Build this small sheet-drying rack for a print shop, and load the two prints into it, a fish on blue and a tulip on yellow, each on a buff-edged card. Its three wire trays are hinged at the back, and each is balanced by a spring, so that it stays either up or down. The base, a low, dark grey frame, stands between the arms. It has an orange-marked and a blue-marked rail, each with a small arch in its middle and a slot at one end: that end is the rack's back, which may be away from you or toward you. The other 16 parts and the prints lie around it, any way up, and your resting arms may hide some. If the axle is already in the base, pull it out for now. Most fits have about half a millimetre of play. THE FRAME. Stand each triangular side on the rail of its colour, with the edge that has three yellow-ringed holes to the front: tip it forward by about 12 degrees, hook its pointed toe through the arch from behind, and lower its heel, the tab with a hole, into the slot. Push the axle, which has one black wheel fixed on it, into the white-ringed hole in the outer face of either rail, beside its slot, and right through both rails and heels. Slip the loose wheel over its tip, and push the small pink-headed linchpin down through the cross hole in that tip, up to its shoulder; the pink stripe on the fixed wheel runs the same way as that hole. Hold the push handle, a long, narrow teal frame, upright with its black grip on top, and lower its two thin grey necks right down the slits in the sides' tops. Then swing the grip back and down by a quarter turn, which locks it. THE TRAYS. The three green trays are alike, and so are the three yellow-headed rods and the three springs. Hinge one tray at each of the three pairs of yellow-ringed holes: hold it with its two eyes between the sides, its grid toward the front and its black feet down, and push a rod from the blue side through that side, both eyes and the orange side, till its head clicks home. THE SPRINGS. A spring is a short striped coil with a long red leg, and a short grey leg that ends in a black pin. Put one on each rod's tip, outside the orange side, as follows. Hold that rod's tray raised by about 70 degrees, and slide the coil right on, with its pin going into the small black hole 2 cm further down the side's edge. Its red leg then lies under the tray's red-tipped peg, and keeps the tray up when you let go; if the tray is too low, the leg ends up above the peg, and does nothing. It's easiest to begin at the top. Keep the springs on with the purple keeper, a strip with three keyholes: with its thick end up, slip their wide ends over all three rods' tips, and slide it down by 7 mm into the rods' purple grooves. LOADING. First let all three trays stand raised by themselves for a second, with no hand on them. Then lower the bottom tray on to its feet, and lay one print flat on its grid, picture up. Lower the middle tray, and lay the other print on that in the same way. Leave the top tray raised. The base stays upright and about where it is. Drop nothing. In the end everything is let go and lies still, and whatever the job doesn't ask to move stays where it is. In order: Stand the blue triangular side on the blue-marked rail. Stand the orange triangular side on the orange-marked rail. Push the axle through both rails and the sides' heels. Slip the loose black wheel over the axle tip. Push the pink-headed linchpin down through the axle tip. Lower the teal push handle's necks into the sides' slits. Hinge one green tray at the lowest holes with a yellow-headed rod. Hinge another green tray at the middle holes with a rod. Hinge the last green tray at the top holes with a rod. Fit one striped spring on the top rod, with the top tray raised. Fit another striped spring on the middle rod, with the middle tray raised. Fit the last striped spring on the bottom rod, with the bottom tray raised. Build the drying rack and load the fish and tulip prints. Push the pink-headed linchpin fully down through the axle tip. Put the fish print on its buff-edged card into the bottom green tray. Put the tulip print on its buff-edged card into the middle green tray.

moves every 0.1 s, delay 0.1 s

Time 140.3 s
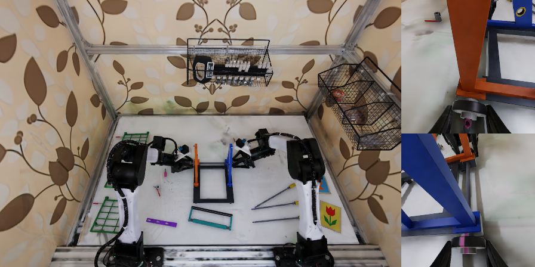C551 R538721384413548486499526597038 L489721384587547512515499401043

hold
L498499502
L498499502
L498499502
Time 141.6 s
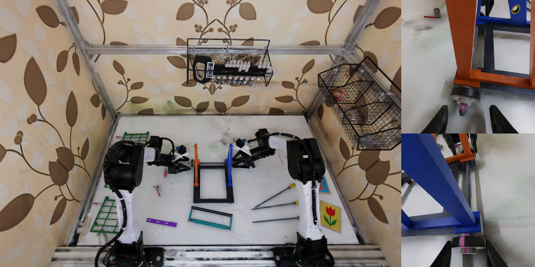C551 R538721384413548486499526597038 L482716384583554517519502402048

L480436533523479528500
L485424531526474525500
L488422526527472521500
L482425519523467513470
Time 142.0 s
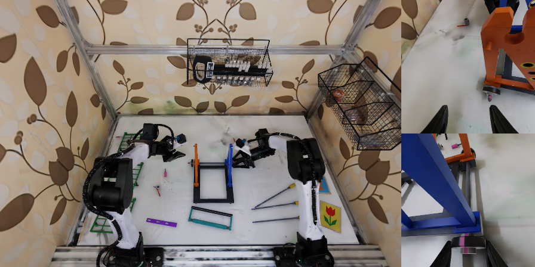C551 R538721384413548486499526597038 L480692389566561544530532410048

L477426516521462507470
L474451507511455496485
L473475501503449487500
L473515494492448481500
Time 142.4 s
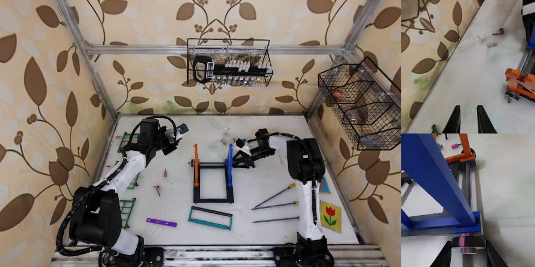C551 R538721384413548486499526597038 L476674387545554571557544430019

L474539492487448478500
L471549488488448477500
L468547485491447477500
L465540480497447478500
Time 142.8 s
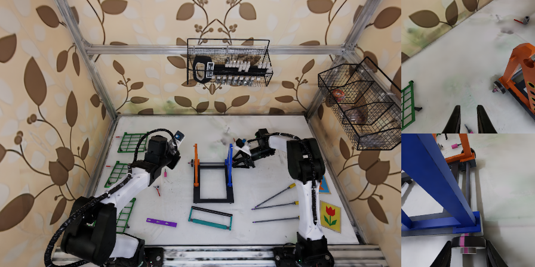C551 R538721384413548486499526597038 L471693378522565573588519456019

L464534478501447479500
L466528477505453483500
L467524478506459486500
L474518482506470492500
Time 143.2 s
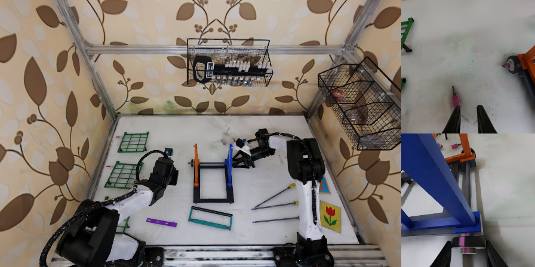C551 R538721384413548486499526597038 L463709365501569573600504495019

L481514485505480496500
L488504495505488499500
L491497502506491500500
L493492508507493501500
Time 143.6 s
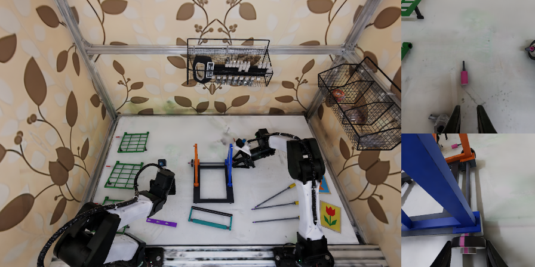C551 R538721384413548486499526597038 L460714359495569572600501507019

L493492508506494501500
L493494507505495502500
L493495506505495502500
L494496505504496502500
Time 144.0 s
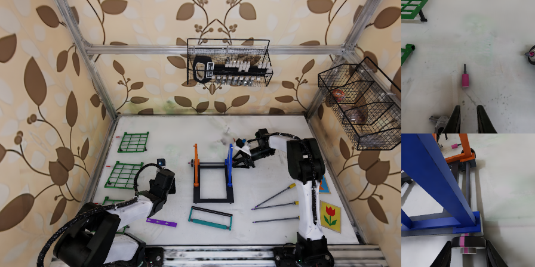C551 R538721384413548486499526597038 L459713360492566574599500510019

L495498503502497502500
L497500501
L499502500
L500502500
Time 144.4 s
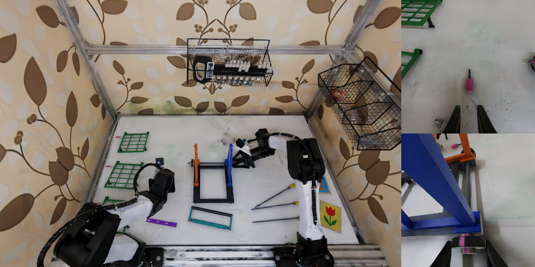C551 R538721384413548486499526597038 L458712361490565575599501513019

hold
hold
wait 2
L505500513504501498500
L508501527508502496500
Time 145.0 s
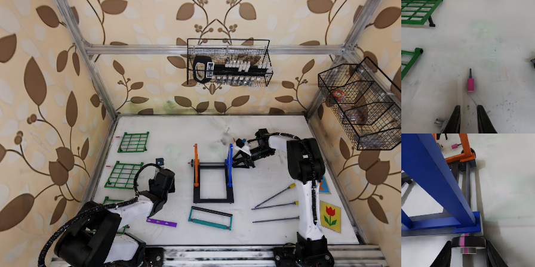C551 R538721384413548486499526597038 L458713361489565575599502513019

L506510533507502496500
L503514536506502497500
L501513530503501498500
L500511523501501499500
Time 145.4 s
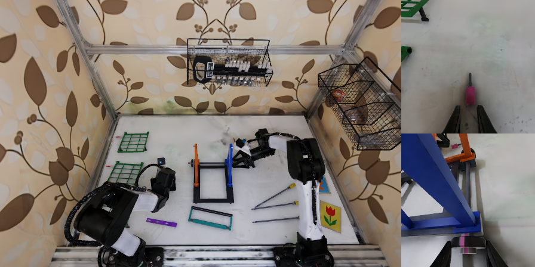C551 R538721384413548486499526597038 L457722369488566574599502514019

L501502515
L501500508
L502499504
L502499503
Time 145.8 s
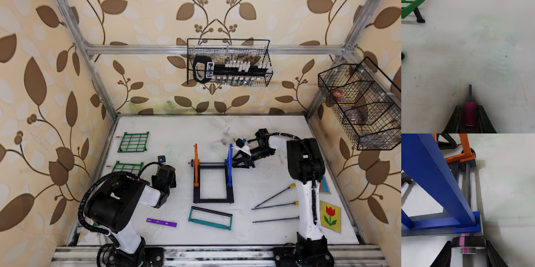C551 R538721384413548486499526597038 L457723371488565575599502515019

L502499503
L502499503
L502499503
L501499503
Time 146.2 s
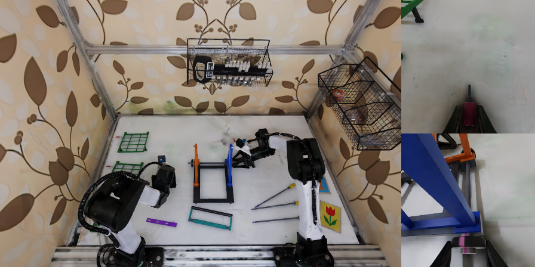C551 R538721384413548486499526597038 L457723371489566575599501513019

L501499503
L501499502
hold
hold
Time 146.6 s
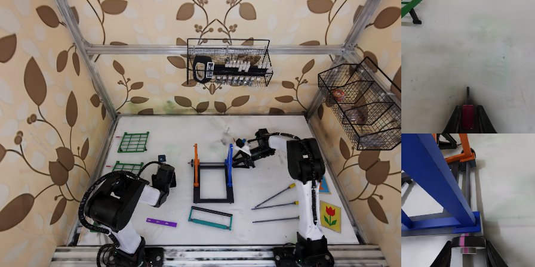C551 R538721384413548486499526597038 L458723372490565575599501513019

hold
hold
L500500500500500500481
L500500500500500500481
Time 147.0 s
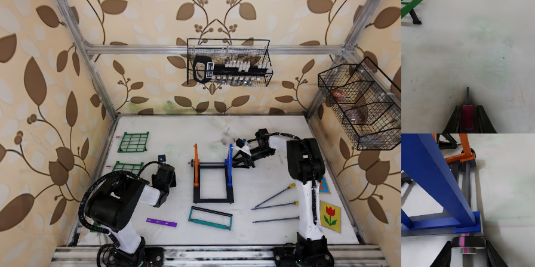C551 R538721384413548486499526597038 L458723372490565575599501513011

L500500500500500500490
L500500500500500500490
L500500500500500500490
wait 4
L499499493495500500490
L498498486491499499490
L506496487486497490490
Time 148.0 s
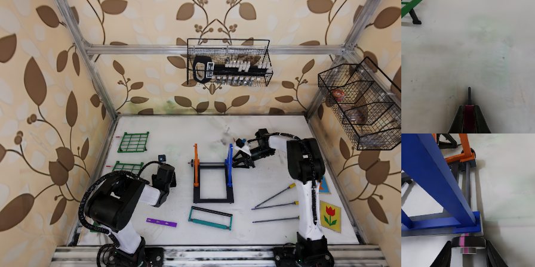C551 R538721384413548486499526597038 L458722371491568573599501512011

L514494490483494481490
L522500496478488471490
L527508496473484465490
L527512493468480463490
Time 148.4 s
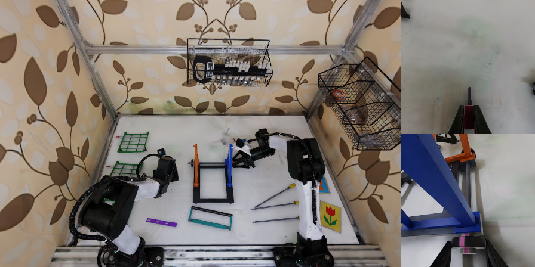C551 R538721384413548486499526597038 L464717375502575566596480520011

L527516489463478464490
L524513486461476465490
L523508484461475467490
L521503481460474469490
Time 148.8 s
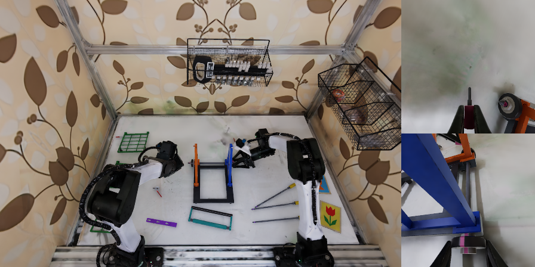C551 R538721384413548486499526597038 L472717380520586546577457548011

L520499479459474470490
L519495479458473471490
L518492477456472473490
L517488477456473474490
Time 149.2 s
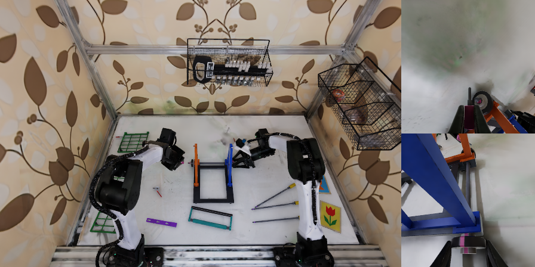C551 R538721384413548486499526597038 L478714383537589528548457576011

L517485477455473476490
L514483478457474478490
L512482479458476480490
L510483481462479482490
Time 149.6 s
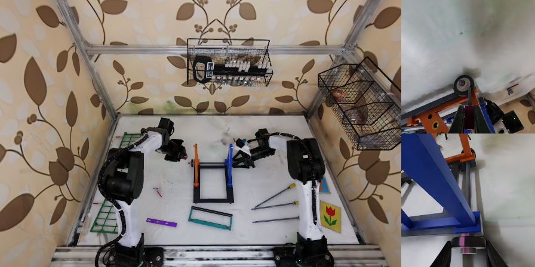C551 R538721384413548486499526597038 L482707385552585512519474595011

L509484485466481484490
L508494488473485487490
L508503491479489489490
L507516486483494493490
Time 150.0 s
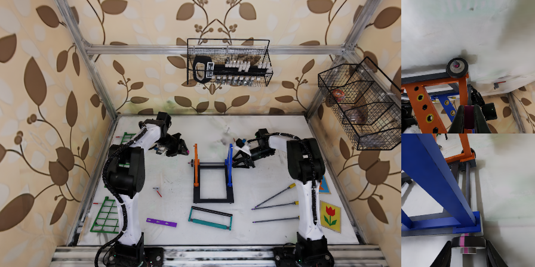C551 R538721384413548486499526597038 L484705387561579506502491600011

L506523483486497497490
L505517484489499498490
L504512483490499498490
L502508483490499498490
